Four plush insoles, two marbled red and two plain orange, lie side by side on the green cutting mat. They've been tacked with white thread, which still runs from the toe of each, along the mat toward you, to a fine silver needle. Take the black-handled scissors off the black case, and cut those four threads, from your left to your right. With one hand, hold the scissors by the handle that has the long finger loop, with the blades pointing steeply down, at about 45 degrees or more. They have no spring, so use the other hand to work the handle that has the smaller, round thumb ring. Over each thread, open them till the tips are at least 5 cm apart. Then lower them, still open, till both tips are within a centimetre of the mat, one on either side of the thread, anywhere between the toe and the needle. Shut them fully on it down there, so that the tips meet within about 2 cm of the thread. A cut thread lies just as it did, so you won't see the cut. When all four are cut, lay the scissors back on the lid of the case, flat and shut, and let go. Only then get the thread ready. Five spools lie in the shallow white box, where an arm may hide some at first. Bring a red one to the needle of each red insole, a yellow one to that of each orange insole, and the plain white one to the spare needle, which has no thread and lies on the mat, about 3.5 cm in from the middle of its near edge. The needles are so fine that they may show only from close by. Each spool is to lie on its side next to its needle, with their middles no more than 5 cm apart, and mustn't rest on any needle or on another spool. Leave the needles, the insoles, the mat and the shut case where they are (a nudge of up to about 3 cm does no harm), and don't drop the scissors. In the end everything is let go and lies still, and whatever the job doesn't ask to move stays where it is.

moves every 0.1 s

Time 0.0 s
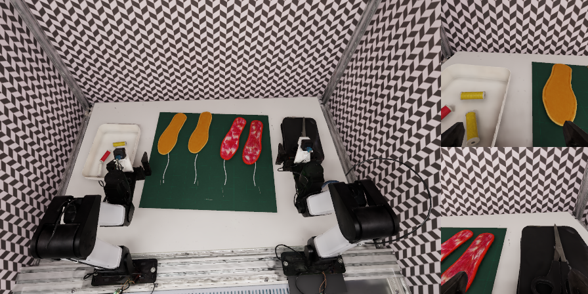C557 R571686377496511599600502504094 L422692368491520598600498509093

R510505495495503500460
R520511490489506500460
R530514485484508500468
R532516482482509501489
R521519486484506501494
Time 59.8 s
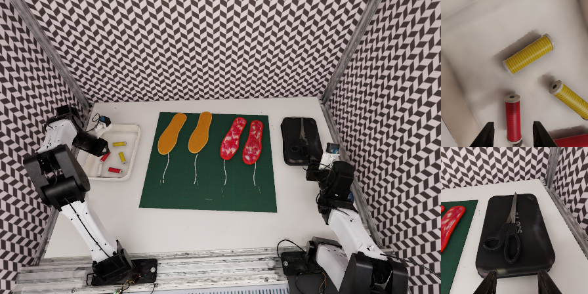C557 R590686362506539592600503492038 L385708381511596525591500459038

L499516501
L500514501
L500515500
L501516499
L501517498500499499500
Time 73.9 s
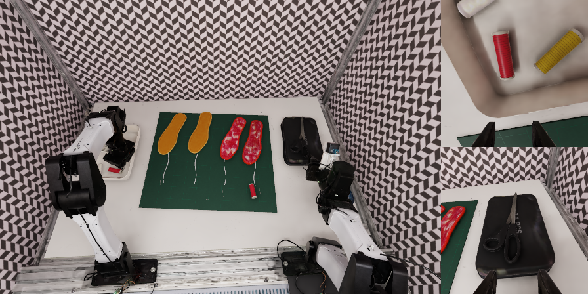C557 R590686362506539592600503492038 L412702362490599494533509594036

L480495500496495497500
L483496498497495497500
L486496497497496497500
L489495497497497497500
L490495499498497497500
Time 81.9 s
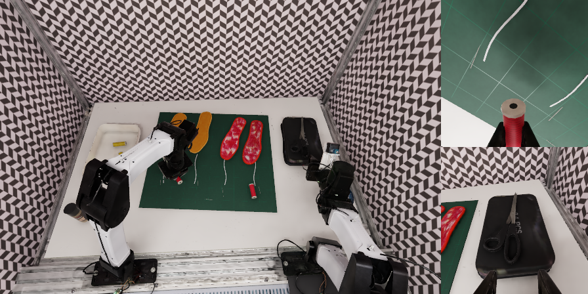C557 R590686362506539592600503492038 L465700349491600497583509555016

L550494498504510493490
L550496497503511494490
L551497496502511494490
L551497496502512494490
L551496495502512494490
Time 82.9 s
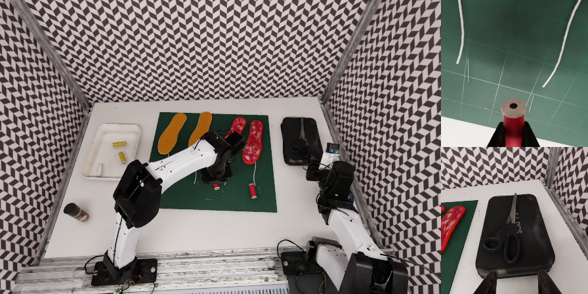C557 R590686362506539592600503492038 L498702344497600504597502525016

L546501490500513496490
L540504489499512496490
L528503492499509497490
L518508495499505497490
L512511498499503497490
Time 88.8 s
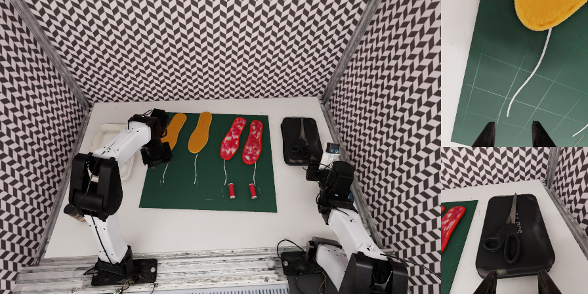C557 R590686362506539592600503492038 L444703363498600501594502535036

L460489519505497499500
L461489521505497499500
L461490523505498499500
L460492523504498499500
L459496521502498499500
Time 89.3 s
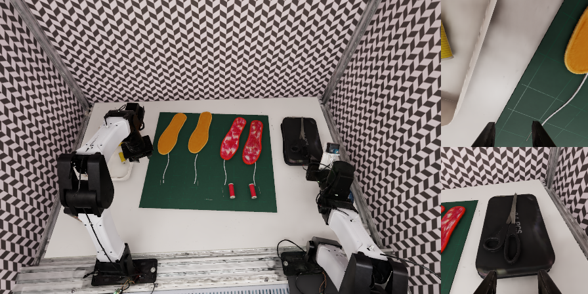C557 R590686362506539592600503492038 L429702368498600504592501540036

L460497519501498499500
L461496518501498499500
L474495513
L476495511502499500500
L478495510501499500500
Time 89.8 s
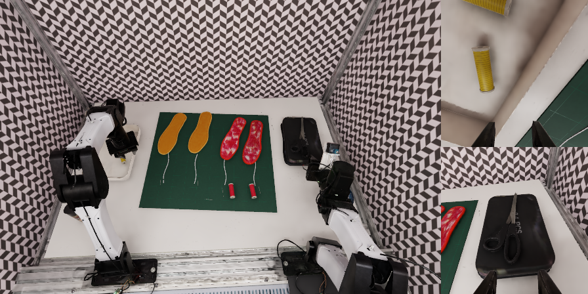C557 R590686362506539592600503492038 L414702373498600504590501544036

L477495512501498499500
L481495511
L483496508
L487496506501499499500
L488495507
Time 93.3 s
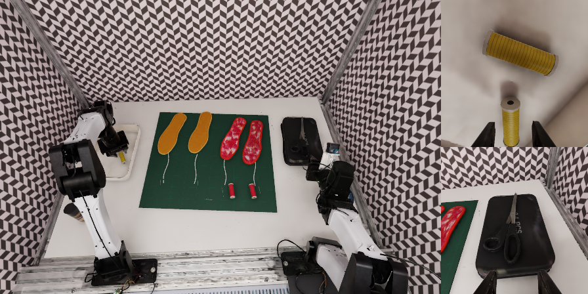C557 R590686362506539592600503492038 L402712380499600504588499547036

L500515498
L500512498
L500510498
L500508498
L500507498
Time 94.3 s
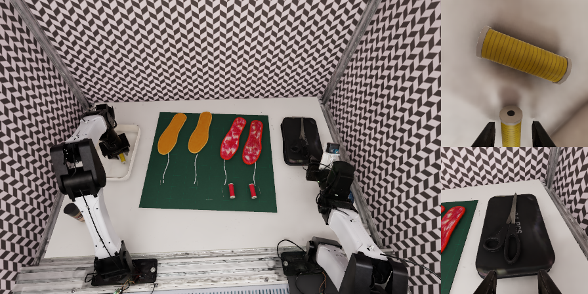C557 R590686362506539592600503492038 L402715379499600504588499548036

hold
hold
hold
hold
L500499499500500500464
L500499499500500500464
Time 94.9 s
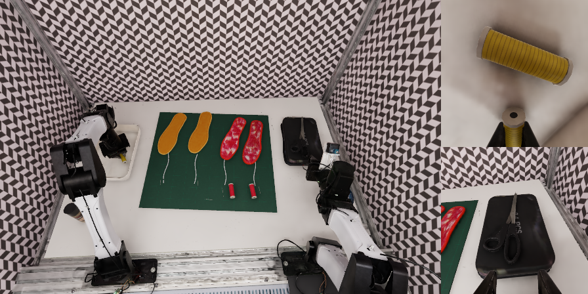C557 R590686362506539592600503492038 L402716379499600504587499549016

L500499500500500500484
L500498500500500500485
L500498500500500500485
L500486500
L500473501
L499460502
L499450503
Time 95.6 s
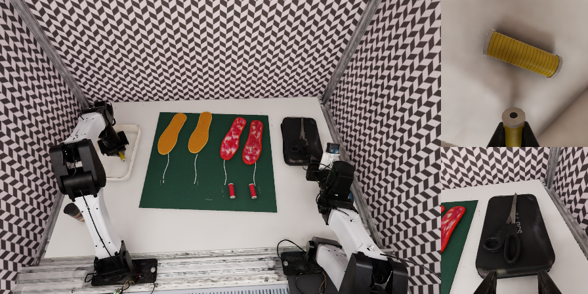C557 R590686362506539592600503492038 L401711380499600504587499549016

L507449497501501500490
L515450490501503500490
L527461484501505500490
L536468482502506500490
L544478481502507500490
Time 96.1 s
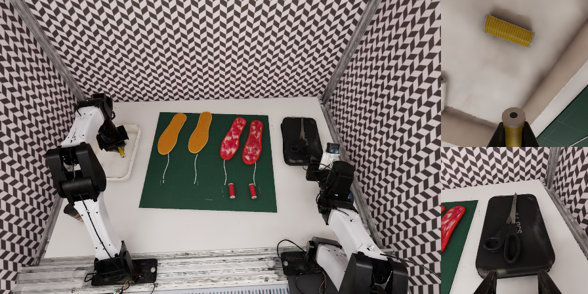C557 R590686362506539592600503492038 L408700377499600503589499546016

L545487481501507500490
L542491483502507500490
L540491486504506500490
L540490487505506501490
L540488489506506501490
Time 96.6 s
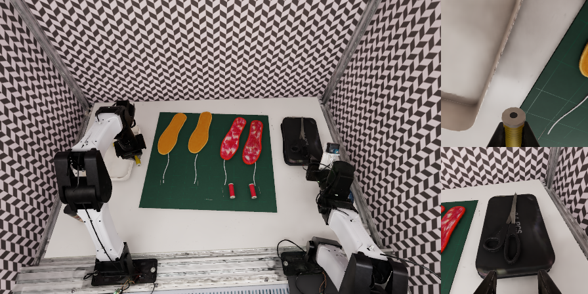C557 R590686362506539592600503492038 L423701369500600499593500538016

L540489489506506500490
L540490489506506500490
L539490488505506500490
L540490488505506500490
L540491487505506500490
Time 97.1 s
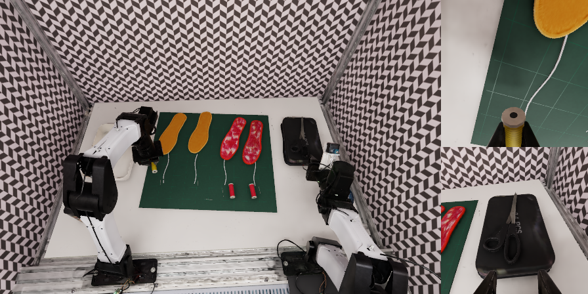C557 R590686362506539592600503492038 L439702363500600500596500528016

L540491486505506500490
L539491487505505500490
L539491487505505500490
L538492487505505500490
L538492486505505500490
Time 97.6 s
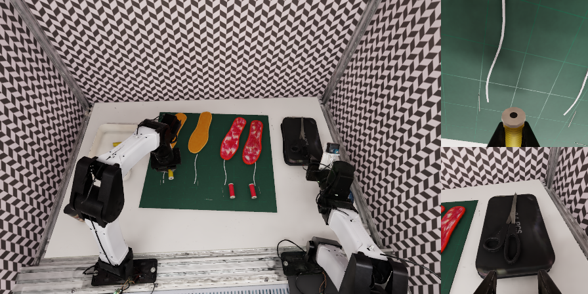C557 R590686362506539592600503492038 L457703356501600500598499518016

L537492486505505500490
L537491486505505500490
L534496487505505500490
L530501489504504500490
L518501494504502501490
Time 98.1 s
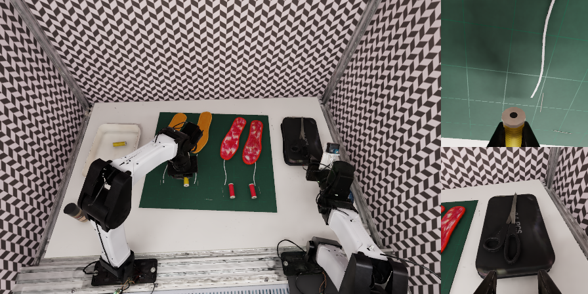C557 R590686362506539592600503492038 L472704350502600501599498510016

L509508499504501501490
L504514501503500501490
L502516501503500502490
L503515502503501501490
L503513503503501502490
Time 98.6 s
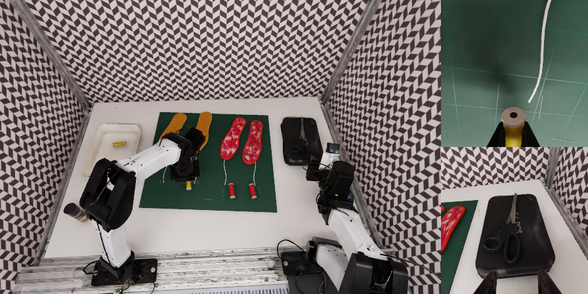C557 R590686362506539592600503492038 L473709349502600502599498511016

L502512503503501502490
L502511503502501502490
L501510501502501502490
L501510501502501502490
L501510501
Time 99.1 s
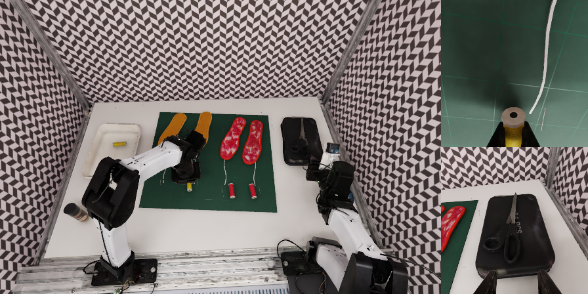C557 R590686362506539592600503492038 L473713349502600502599498511016

L501508501502502502490
L501505501502502502490
L501503501502502502490
L501502501502502502490
L500502500501502502490
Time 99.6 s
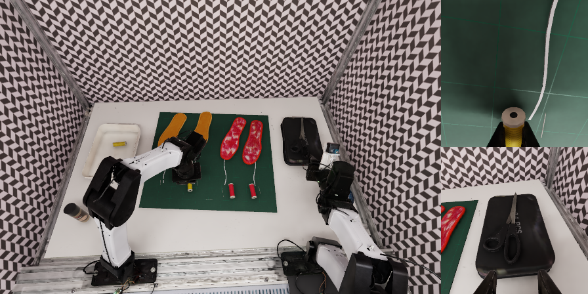C557 R590686362506539592600503492038 L474714350502600503599497511016

hold
hold
hold
hold
hold
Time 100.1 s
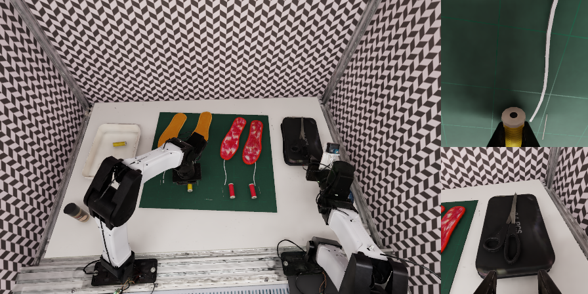C557 R590686362506539592600503492038 L473715350501600504599499510017

hold
L500500500500500500522
L500500500500500500522
L500500500500500500518
hold
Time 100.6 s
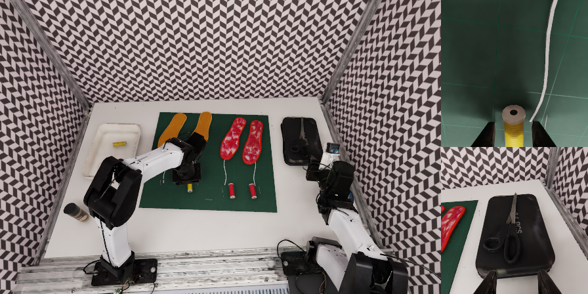C557 R590686362506539592600503492038 L473715350501600504600499510037

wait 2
L501487500
L501474500
L499461502
L498450505501502499500
L486454511502508501500
L474460515501513502500
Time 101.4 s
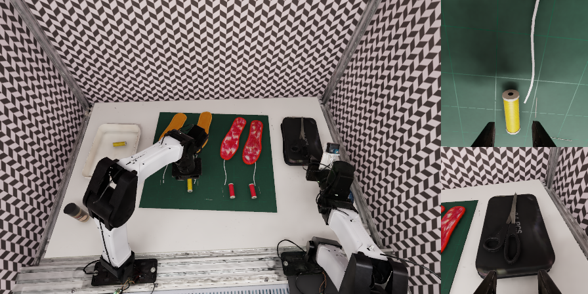C557 R590686362506539592600503492038 L474707351500600503600500506037

L463472519500518503500
L457480521500521504500
L458485522500523504500
L461487522500525504500
L463489524500526504500
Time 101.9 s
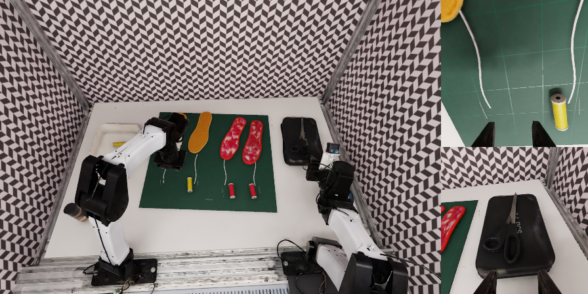C557 R590686362506539592600503492038 L458701359496600502598505482037

L462492525500526505500
L462495524499526505500
L461494524499526505500
L462493525499526505500
L461493525499526505500
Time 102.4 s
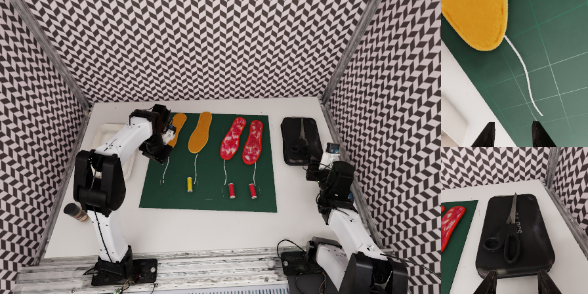C557 R590686362506539592600503492038 L443702368490600502588510454037

L462493525499526505500
L461494524499526505500
L461494525499526504500
L461494525499526504500
L461493525499526504500
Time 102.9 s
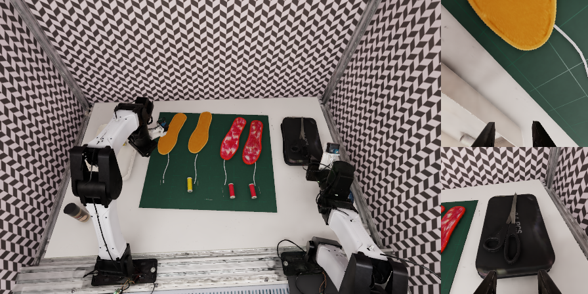C557 R590686362506539592600503492038 L427702376485599504570513430037

L461493525499526505500
L462493524499526505500
L462494525499526505500
L461495524499526504500
L461494524499525504500
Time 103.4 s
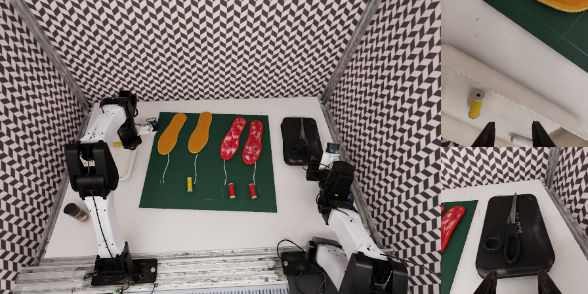C557 R590686362506539592600503492038 L412702385481598507546515412037

L472494517499518503500
L476494516500517502500
L479494514499516502500
L478494515500515502500
L481495512500511501500
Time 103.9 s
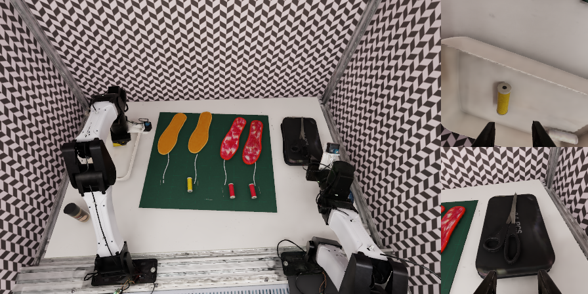C557 R590686362506539592600503492038 L403702391479597510526515405037

L483495509500509501500
L486495509500508500500
L487495509500507500500
L487495507500506500500
L488495506500505500500
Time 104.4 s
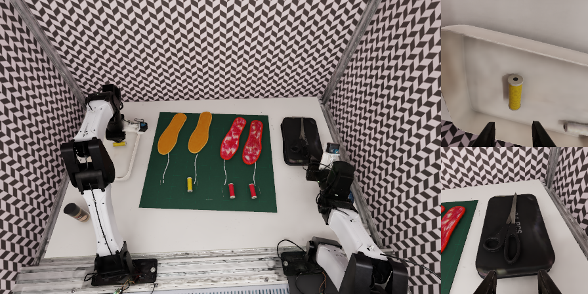C557 R590686362506539592600503492038 L399702394478597511516515402037

L488495505501505500500
L489495506501505500500
L490495505501503499500
L492495505
L494495504
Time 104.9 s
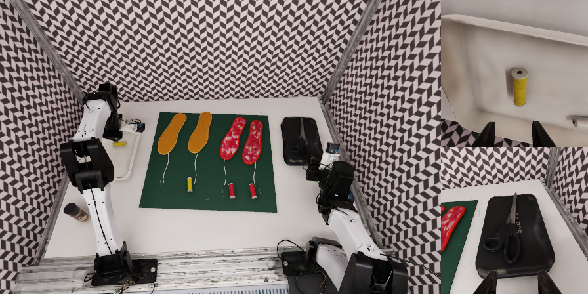C557 R590686362506539592600503492038 L396702395477597511511514402037

L496495502
L496496502
L496496502
L498498501
hold
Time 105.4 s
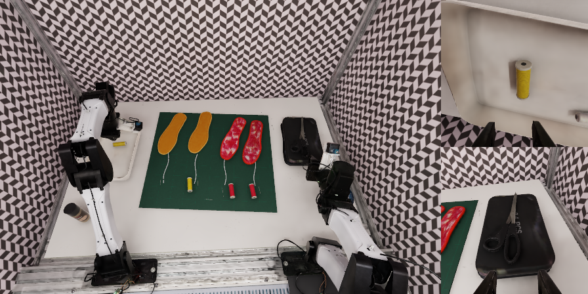C557 R590686362506539592600503492038 L394700395477597512512515402037

L503501500
L503501500
L502501501
L502501501
hold
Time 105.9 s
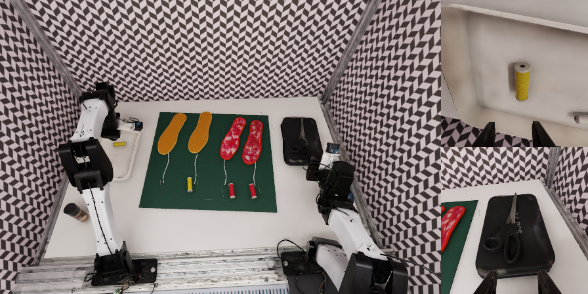C557 R590686362506539592600503492038 L395701395478597512512515402037

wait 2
L503508500
L506516498
L505524497
L503522498
L502514504504500501500
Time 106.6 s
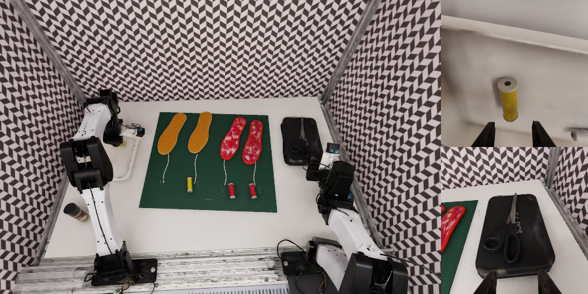C557 R590686362506539592600503492038 L395709393479597508512511401037

L502508506504500501500
L502505505504500501500
L502503505504500501500
L503506503
L503506501
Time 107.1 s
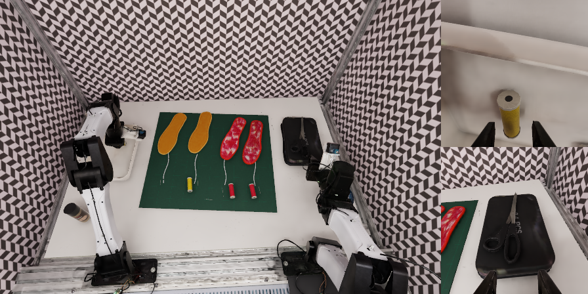C557 R590686362506539592600503492038 L395713393479597510512513401037

L503506502
L503506501
L503503501
L503501501
L503500501
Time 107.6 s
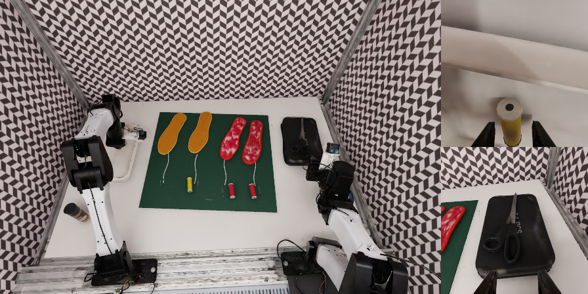C557 R590686362506539592600503492038 L395714394478597511512514402037

L503500500
L503500500
L503500500
L502499499
L501498499
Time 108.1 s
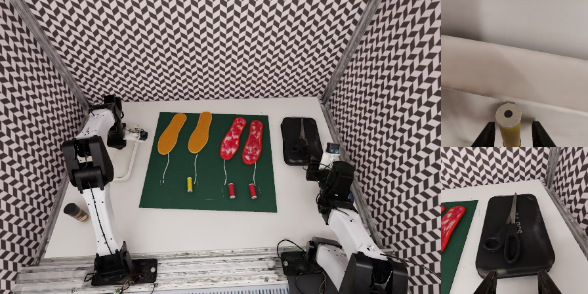C557 R590686362506539592600503492038 L396716394479597511511513402037

L499497500
L499495501
L499495501
L499495501
L499495501
L499495501501500501464
L499496501501500501463
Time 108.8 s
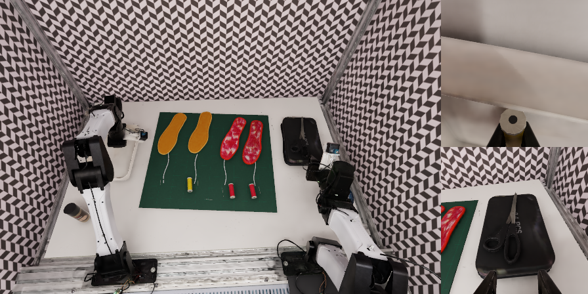C557 R590686362506539592600503492038 L396716394479597511512514402016

L499496500501500501484
L499496500500500500485
L500496500500500500485
L500497501
L499484501
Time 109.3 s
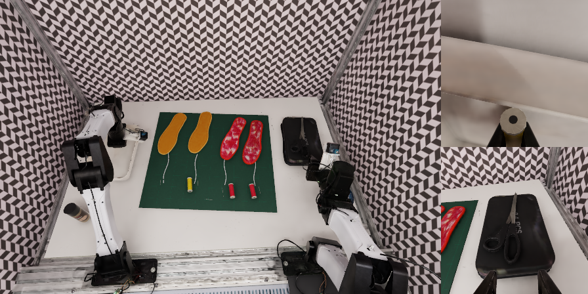C557 R590686362506539592600503492038 L396715394478597511512514402016

L499471502
L499459502
L500454500
L506457490499496499490
L511463481497491499490
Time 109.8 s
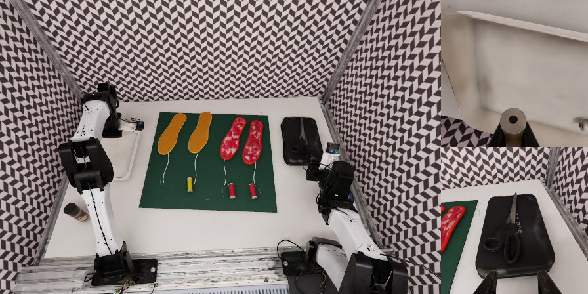C557 R590686362506539592600503492038 L396700396478596515513518403016

L519479471495484497490
L524491467494478497490
L525501464494474497490
L525508461494472497490
L523511462494471497490
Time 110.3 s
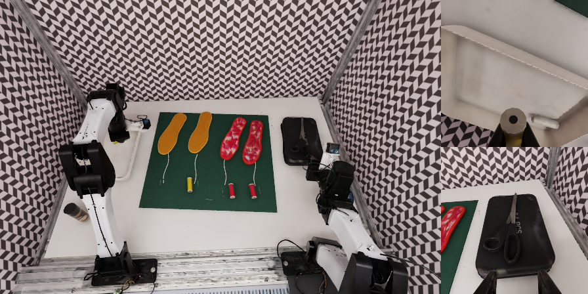C557 R590686362506539592600503492038 L406696385479598505537513408016

L523509464495470497490
L523507466496470497490
L524507465497469497490
L525508464496469497490
L526508465496469496490
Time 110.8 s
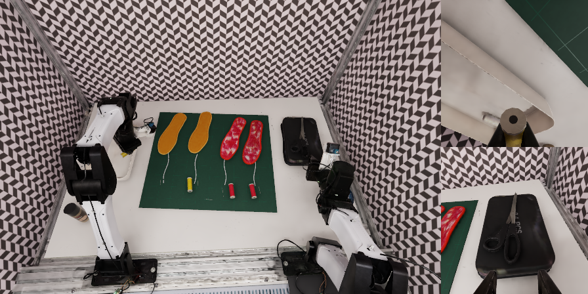C557 R590686362506539592600503492038 L416698373481598496566510426016

L528508466496470496490
L528509465496470495490
L528508464495470495490
L528508464495469495490
L528508465496469495490
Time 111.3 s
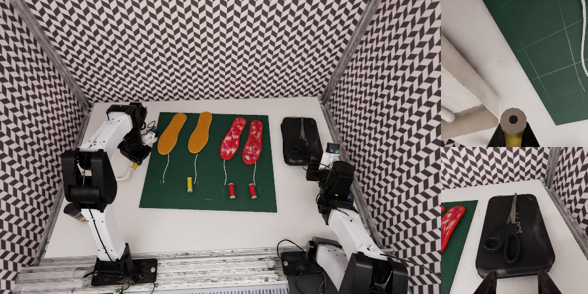C557 R590686362506539592600503492038 L426699361487598488588505452016

L529508464495469496490
L528513468496471496490
L526517474497473496490
L517516482497480497490
L511519491498487497490
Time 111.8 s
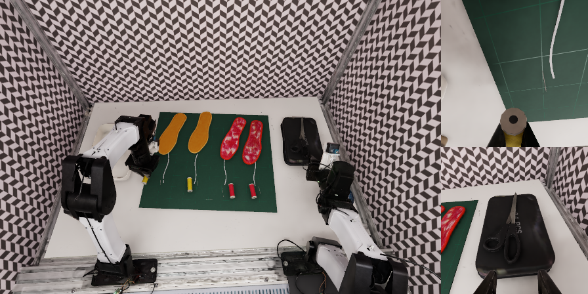C557 R590686362506539592600503492038 L435703350495598482598502480016

L507521497499492498490
L505522497499495498490
L504521497498497499490
L503520498498498499490
L503519498
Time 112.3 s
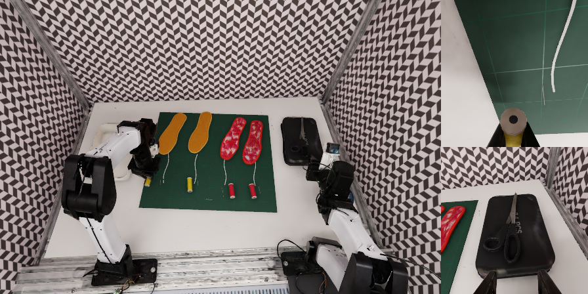C557 R590686362506539592600503492038 L436708351496599484599501485016

L502520497497499499490
L502520496496500499490
L502521495495500499490
L502522494495500499490
L501521494494500499490
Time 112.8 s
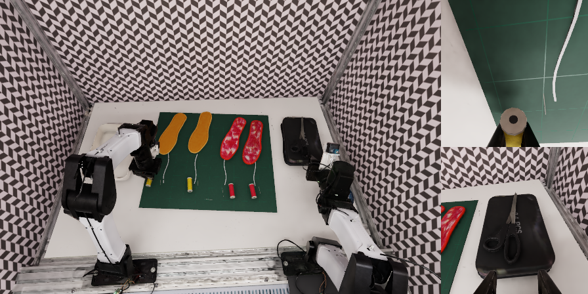C557 R590686362506539592600503492038 L436710351497599486599501485016

L501519493494500499490
L501517493494500499490
L501515493494500500490
L501515492494500500490
L501514492493500500490
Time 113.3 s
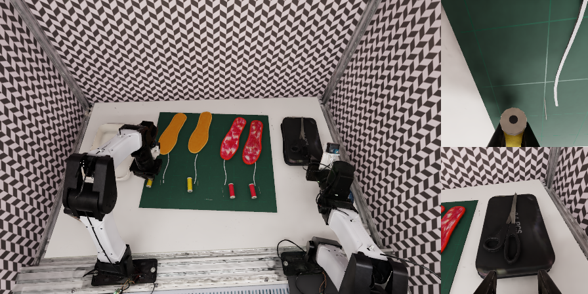C557 R590686362506539592600503492038 L436712351497599485599501486016

L501512493494500500490
L501508495496500500490
L500502497
L500500498
hold
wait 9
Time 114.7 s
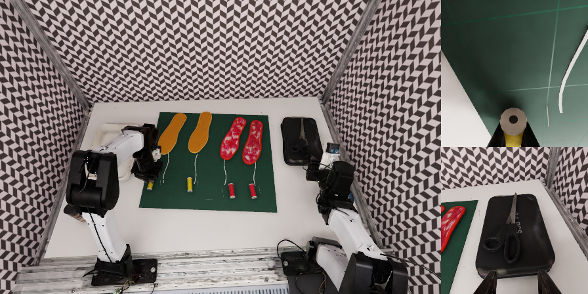C557 R590686362506539592600503492038 L436715350497598481599500486016

L500500500500500500522
L500500500500500500522
L500500500500500500518
hold
hold
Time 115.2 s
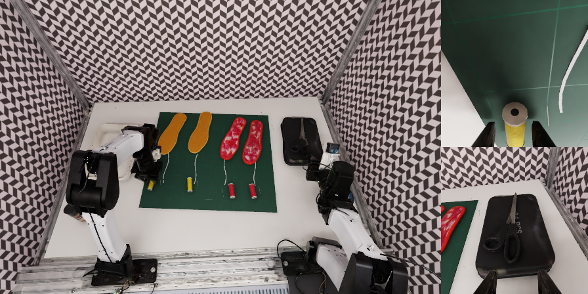C557 R590686362506539592600503492038 L436715350497598481599500486036

hold
L500487500
L500474500
L498461502
L496451507504499499500
L483455510506497499500
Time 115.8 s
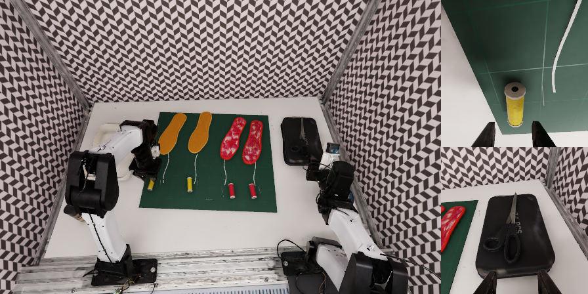C557 R590686362506539592600503492038 L436708349497598479599500486036

L471464510507496499500
L460476512508495500500
L456485515508495500500
L456487518510496500500
L456488521512497501500
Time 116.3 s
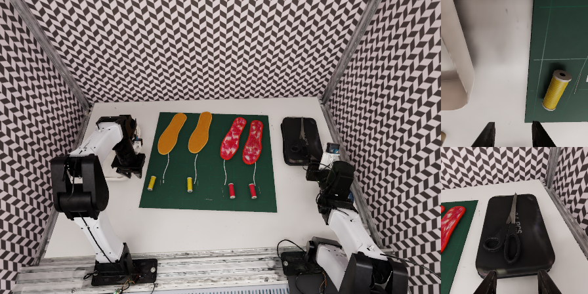C557 R590686362506539592600503492038 L422704350500598481600499496036

L455488524513497501500
L455488527514497502500
L454488528514497502500
L453491528514497502500
L453493527513497502500
